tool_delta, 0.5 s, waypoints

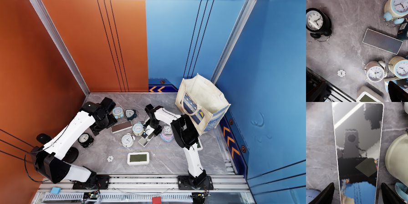R -12 867 439, -19 98 -9, -78 -9 62, 76. L -289 690 380, -16 97 20, 77 0 64, 94. Camera 901, 0 76 65, 100 0 0

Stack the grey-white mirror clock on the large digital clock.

R503500513500500501499 L500499500500501499501
